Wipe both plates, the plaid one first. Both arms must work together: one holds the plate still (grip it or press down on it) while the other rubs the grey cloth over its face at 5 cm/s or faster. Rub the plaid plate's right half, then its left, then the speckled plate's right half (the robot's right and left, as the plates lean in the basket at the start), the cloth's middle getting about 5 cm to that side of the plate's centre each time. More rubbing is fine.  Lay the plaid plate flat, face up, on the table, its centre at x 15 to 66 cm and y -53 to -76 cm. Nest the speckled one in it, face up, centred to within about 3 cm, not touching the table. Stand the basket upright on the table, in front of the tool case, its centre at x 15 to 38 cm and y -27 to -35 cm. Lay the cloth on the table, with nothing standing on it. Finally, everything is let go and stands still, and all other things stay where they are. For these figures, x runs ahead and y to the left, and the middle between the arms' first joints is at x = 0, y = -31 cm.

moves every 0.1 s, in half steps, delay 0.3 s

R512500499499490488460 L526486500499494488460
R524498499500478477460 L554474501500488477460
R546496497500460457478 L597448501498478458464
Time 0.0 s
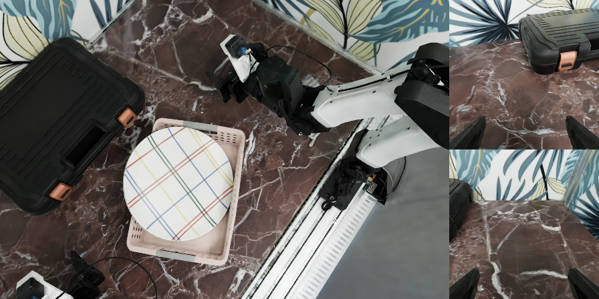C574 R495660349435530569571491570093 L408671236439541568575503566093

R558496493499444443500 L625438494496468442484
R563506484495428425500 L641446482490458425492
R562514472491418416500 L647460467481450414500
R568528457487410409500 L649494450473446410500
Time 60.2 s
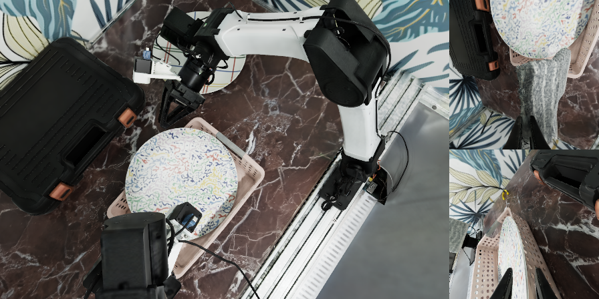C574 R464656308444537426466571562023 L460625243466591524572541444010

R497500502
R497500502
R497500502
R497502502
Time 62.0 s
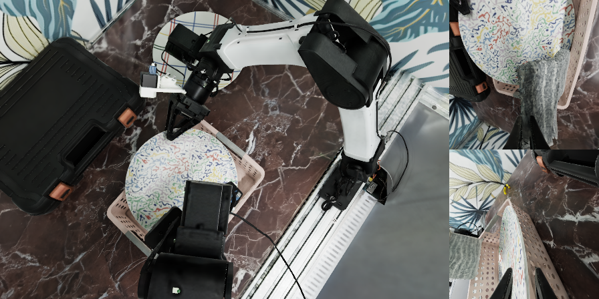C574 R466662303446537424466573559023 L474641253469593521569537438010

L443528583515496503491
L428528576514496502491
L440538569514492499491
L453542567515488496491
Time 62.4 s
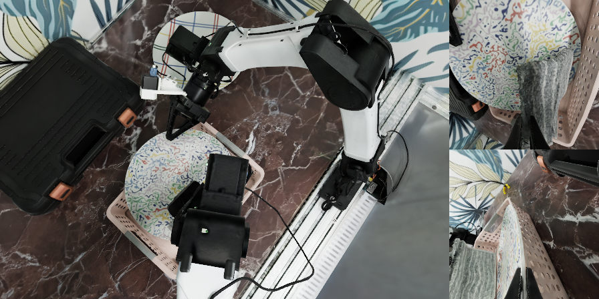C574 R466662303446537425465572560004 L477654266468592522568538438010

L470548559521476491491
L478556550523466487491
L504554535534438479491
L524550524541414471491
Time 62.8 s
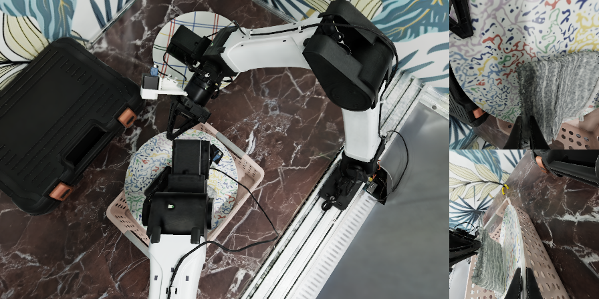C574 R466662303445538426466571561004 L467660273467592523572540443010

L550538525550390464491
L568532528555374460492
L557526537557370459492
L537520537554368458492
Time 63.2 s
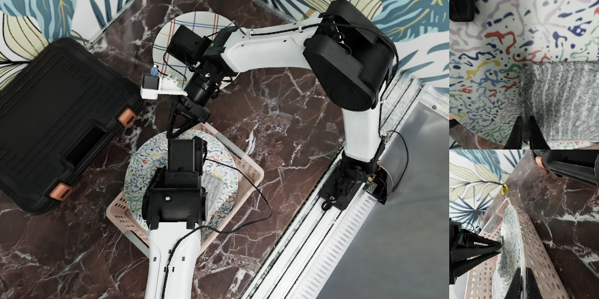C574 R466662303445538426466571561004 L466670276468592524589538473009

L501504537542398470492
L474496535530428479492
L452488527508490501492
R505498496 L433480524493536518492
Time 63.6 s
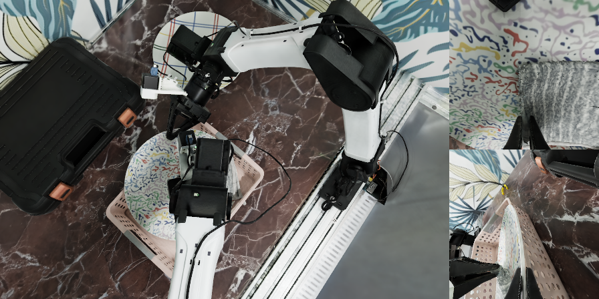C574 R466662303445538426466571562004 L475672278471592527594523526009

R504498495 L415472521480578533492
R504498495 L399466513472604545492
R504498495 L408464506466620551492
R504498495 L431464506461632553492
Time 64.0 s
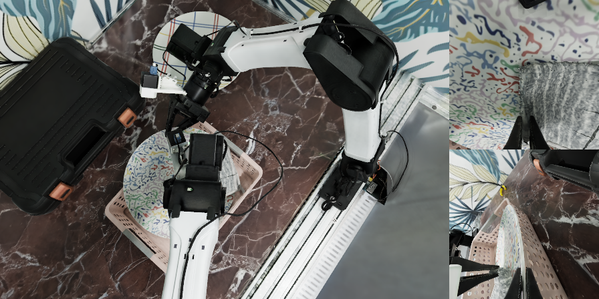C574 R466662304444538427466570563004 L475673279475593526591514539009

R504498495 L451470505458638553492
R504498495 L462470507455642553492
R504498495 L468472505458630548492
R504498495 L471472502463618544492
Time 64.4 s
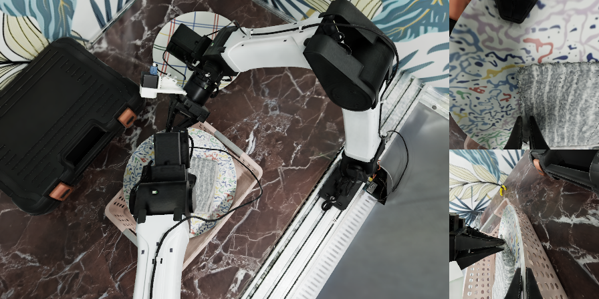C574 R466662304444538427466570563004 L461670279472592525592534478009

R504498495 L490484487476582531492
R505498496 L509494473486550521492
R503498498 L523502474502504506492
L531504484514472495492
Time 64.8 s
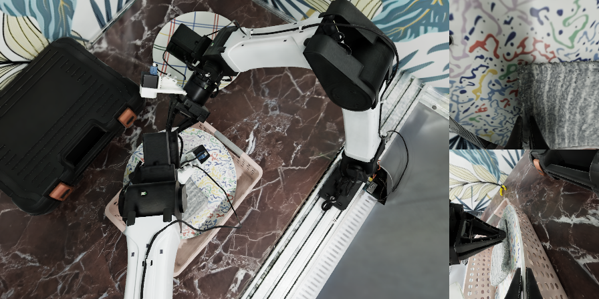C574 R466662304444538427466570563004 L457669280469592525558539429009

L532504505531432481492
L535504516542402470492
L541504524550380464492
L549508528554368458492
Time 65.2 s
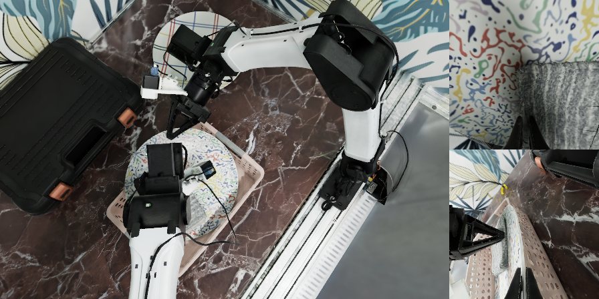C574 R466662303444538426466570562004 L459670275468592524549538422009

L559516530555362457492
R497500502 L567518531557358456492
R496498501 L553514532554360455492
R496498501 L534508534552362457492
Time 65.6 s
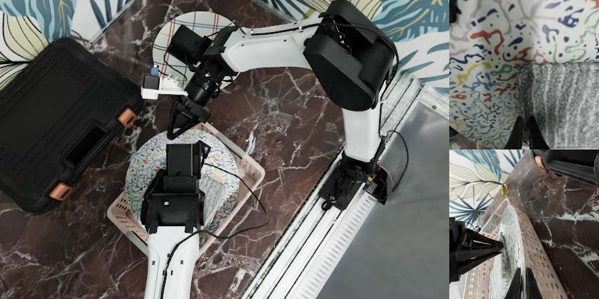C574 R467662303445538426466571562004 L466671276470592525586538467009

R497498502 L510500533545384463492
R496498501 L492494529535404470492
L489490529528434481492
L486490528523456490492
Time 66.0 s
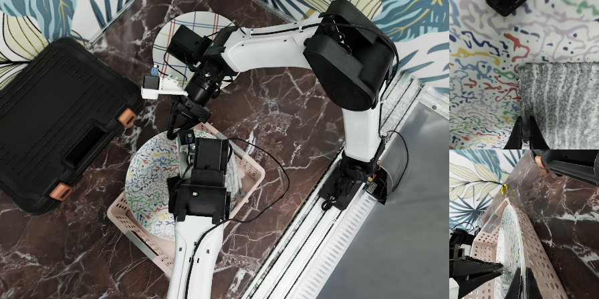C574 R467662303445538426466571562004 L475674279471592527593520532009

L486492524516474498492
L488494520510484500492
L488494517507490502492
L488496517507492502492
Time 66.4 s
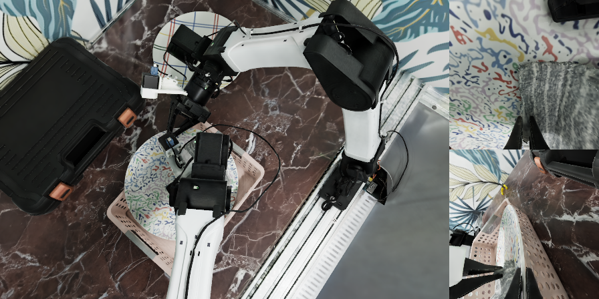C574 R466662303444538426467571562004 L476673281472592527580507560009

L490498513505496504492
L492500509
L492500506
L494500505
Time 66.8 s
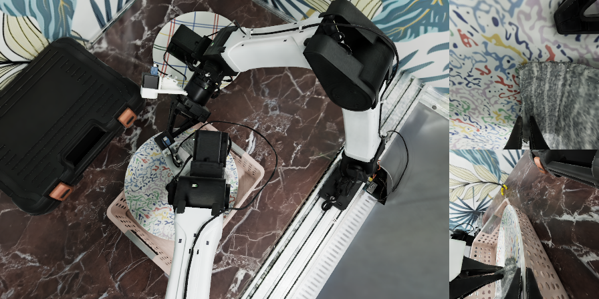C574 R466662303444538426467571562004 L476673282472592529577504564009

L495500504
L497500502
hold
hold
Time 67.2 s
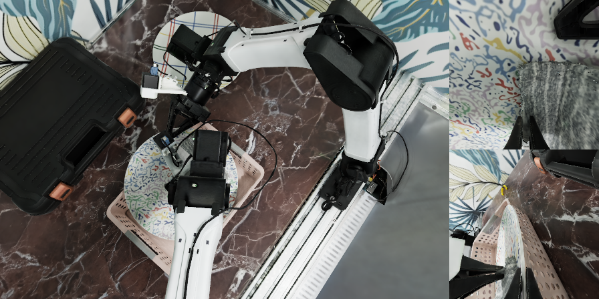C574 R466662303444538426467571562004 L475673283471591529577504564009

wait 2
L494482482500496500492
L491462462502492499492
L483440439502490496492
L480418419504486495492
L480400409502488493492
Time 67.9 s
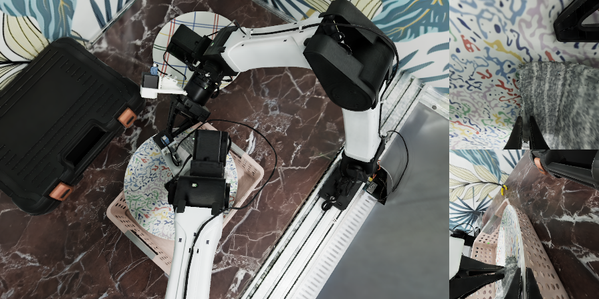C574 R466662303444538426467571562004 L475672283470591530576504565009

R498500504 L486394407501490492492
R496502505 L476392397495492486492
R496502505 L464396386485494481492
R498502504 L459388382480498478492
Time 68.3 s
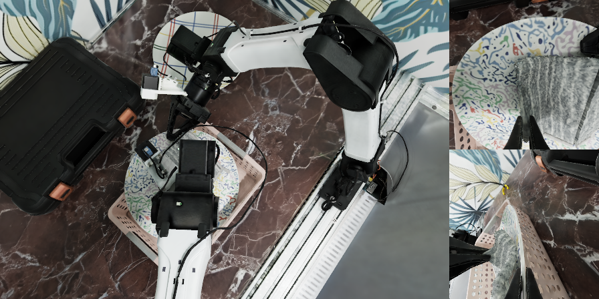C574 R467662302445537425467572561004 L469663276468590531571501570009

R498502504 L462378385480502475492
R498502504 L466392375482504474492
R498502504 L468412358481504472492
R498486504500500500498 L473462344479500473492
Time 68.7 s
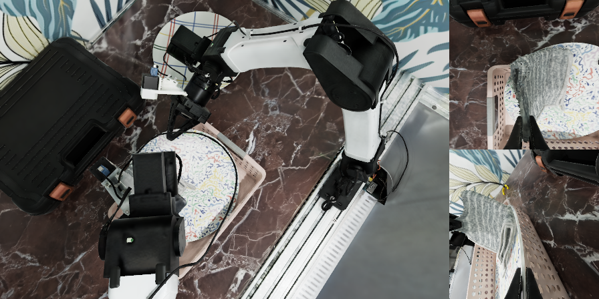C574 R467662302445537425467572561004 L460650266469591526565500576009

R495470504498500497498 L478496345483496475492
R491452505495500494498 L491538352487492477492
R491444505491500492498 L498564364490490477492
R492428509478502479498 L510584389496486478492
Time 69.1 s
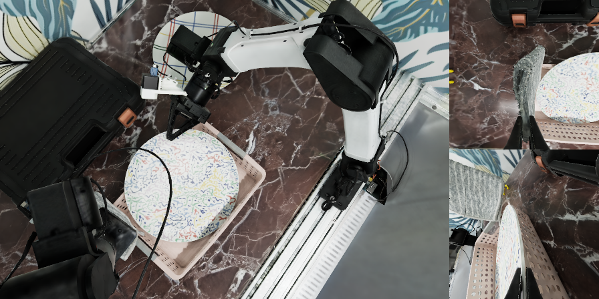C574 R466661303445537425467572561004 L445636247475595518558500581009

R493418513466502466498 L511592413501484482492
R523430543462524464498 L514594426505484484492
R560458567460548465498 L511590433509484485492
R602492595466572466498 L507580437511486489492
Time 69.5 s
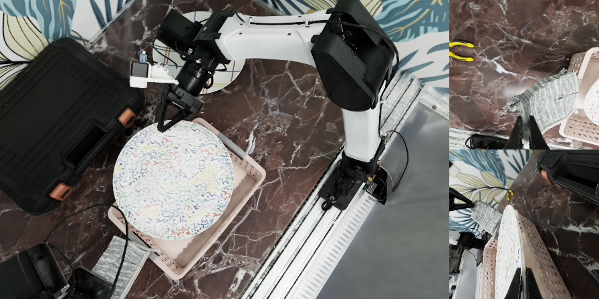C574 R463651304445536424468574559004 L440648225481598506547504588009

R607488615480586480498 L503572439512486493492
R594474624495590494498 L502570440512488493492
R585478632505594496498 L501570439512488493492
R582488641506596495498 L500560444511494494492
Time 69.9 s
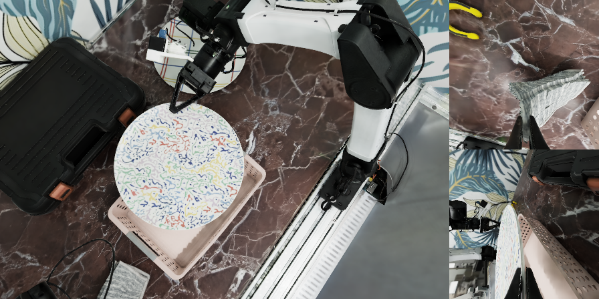C574 R471646312438533429491587548004 L438663212486599501536504593009

R584496647507598492498 L500546452512500496492
R583504649507600492498 L502530463513506497492
R580506648508602491498 L503520465512510499492
R562522642508604491498 L512510483512514499540
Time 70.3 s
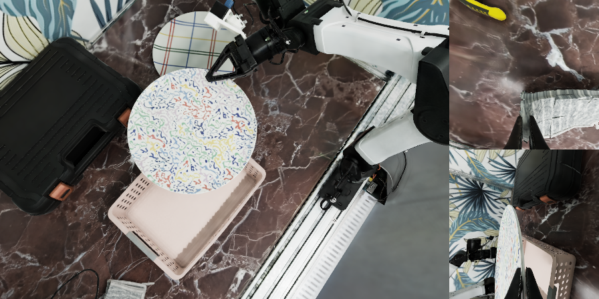C574 R490642330412533465517590541004 L435677197489599499522503597009

R549530642511606491498 L518502501510514497540
R533544644512610493498 L519472505510514497533
R526546647515614493498 L517448499511510494506
R518542643520612497498 L516414498511508494500
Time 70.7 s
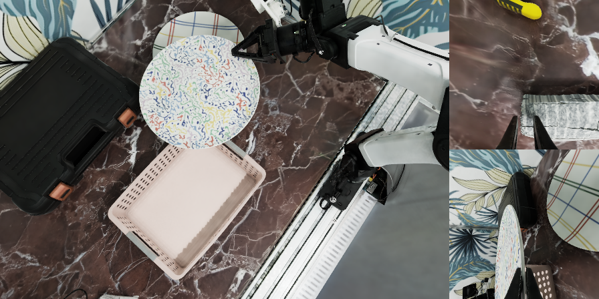C574 R501645345407537500536589529004 L432681190488599500520503598019

R520542639523608500498 L517392502508508494500
R526540619526590508498 L531368511508510491500
R530534601529574515498 L545356513506510488500
R526518579532556521498 L555370513506508485500
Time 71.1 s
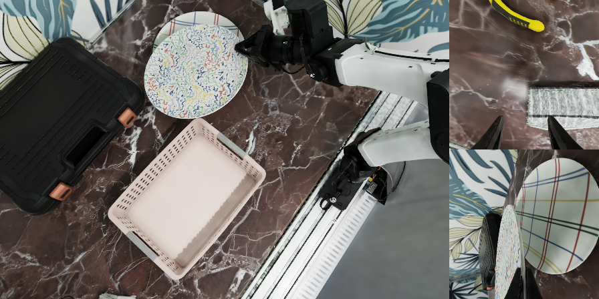C574 R504661358422550539555583504004 L429674188485599501522502598052

R525514564530544519498 L564394511505508484500
R528508552528536514498 L568444506502506480500
R530504545525532506498 L565478505504506479500
R532494541521530501498 L556496504504504482500
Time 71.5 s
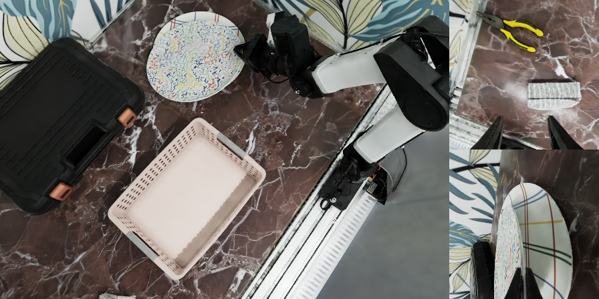C574 R504673365432547556552585492004 L425652190480598503523502597052

R532490538520528500498 L547496509506504485500
R533488535519526498498 L541496511506504488500
R531488534518526497498 L538494513507504489500
R531488534518526497498 L531494511507504492500
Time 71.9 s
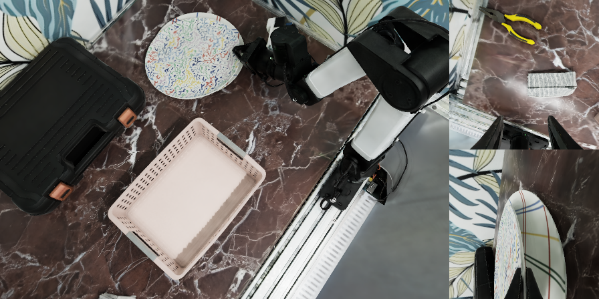C574 R503676367432542560547588493004 L429648189484599501524502597052

R531488534518526497498 L521492507506502495500
R529488531516524498498 L512494503
R525486529514520499498 L504496502
R520486525512518499498
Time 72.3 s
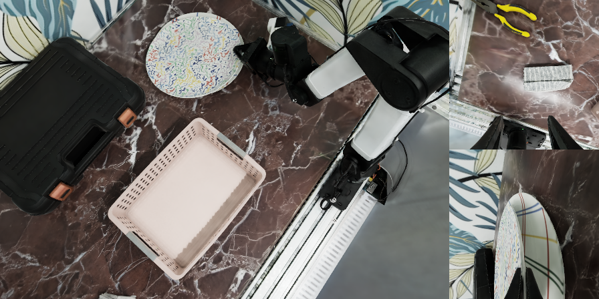C574 R504676368433541562547588493004 L432648190489599503525500597052

R513486520510514500498 L496498501
R508486514507508499498 L496498501
R505488509506504501498 L496498501
R498490504 L497500500
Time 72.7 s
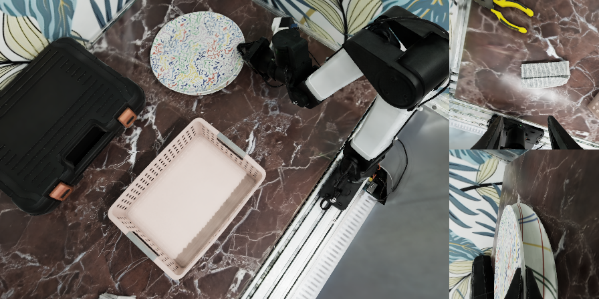C574 R506676369437540566548587493004 L434647190490599505525498597052

R496490501 L497500500
R496490501
R496492501
R496492501
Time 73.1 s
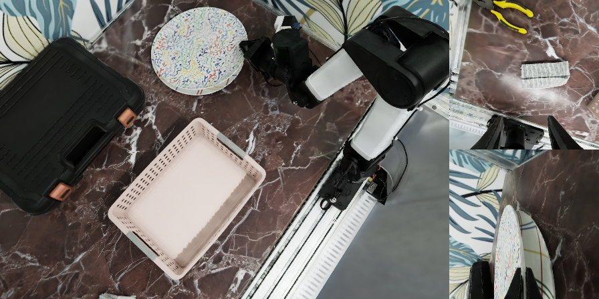C574 R508676371441539570549587494004 L434647191490599505525498597052

R494492499
R494492499
R494492499
R496492501
R498492501
R498492501
R497494500
R497494500
R497494500
R498496501
R498496501
R498496501
R498496501
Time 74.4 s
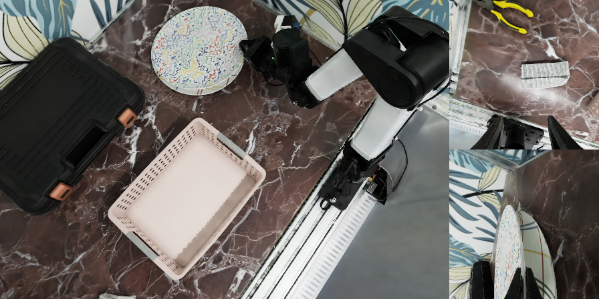C574 R508675371440538570549587494004 L434647191490599505525498597052

R498496501
R500496503
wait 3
R500504500500500500540
R500508500500500500540
R503514500499500498528
R508526497495502494500
R521528494491500492500
R535528493491500492500
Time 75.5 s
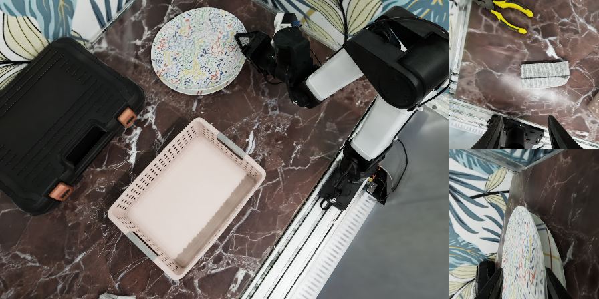C574 R507672372439534571546589497042 L434647191490599505525498597052

R547526492490500490500
R556530487490502487500
R552528482489500486500
R550528479485500484500
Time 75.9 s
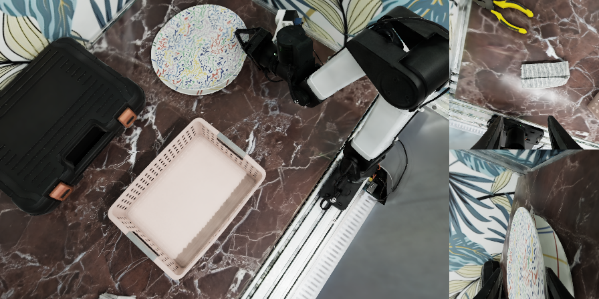C574 R508670373437531572543590499044 L434647191490599505525498597052

R542500480484498482500
R537482476480498480500
R533490477476498476500
R526506482472498474500
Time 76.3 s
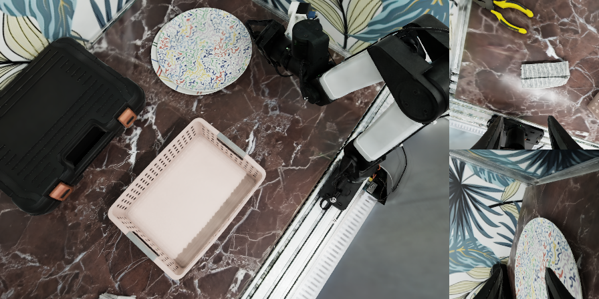C574 R513661374437524574539592503044 L434647191490599505525498597052

R522558483465500471500
R521596484461500469500
R518610484462500471500
R517598487469500473500
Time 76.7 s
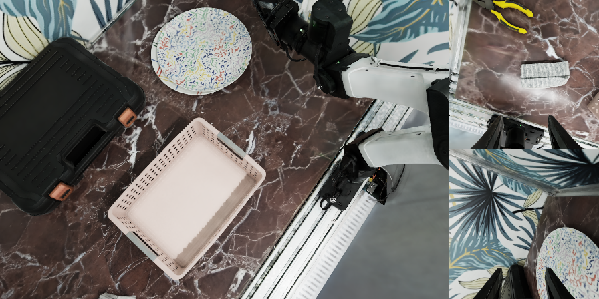C574 R515643373436517575536593510044 L434647191490599505525498597052

R517586489474502477500
R517580492476502478500
R515574491478502482500
R514562492481502485500
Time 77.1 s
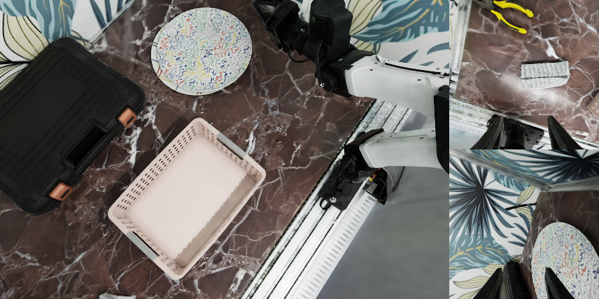C574 R516645372436525573540592504044 L434647191490599505525498597052

R508544491486500488500
R507530492491500492500
R505520494494500495500
R502510496
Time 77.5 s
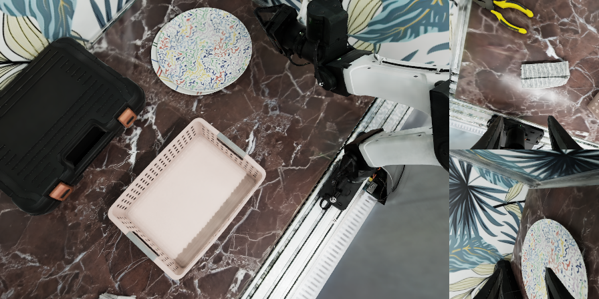C574 R517652372438533571545589498044 L434647191490599505525498597052

R502506499
R502502499
hold
hold
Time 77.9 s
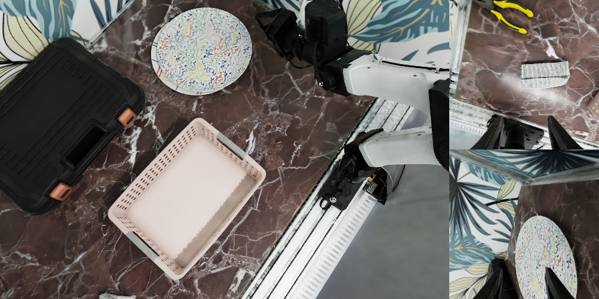C574 R518655371439538570548588495044 L434647191490599505525498597052

hold
hold
hold
hold
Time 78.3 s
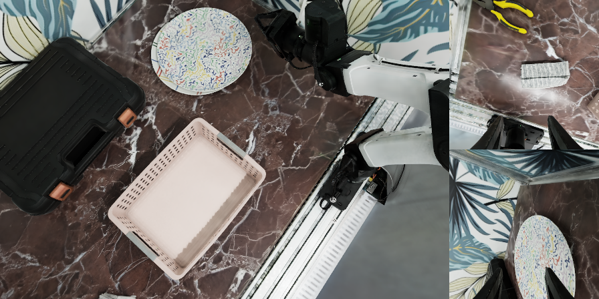C574 R518655371439538570548587494044 L434647191490599505525498597052

hold
hold
hold
hold
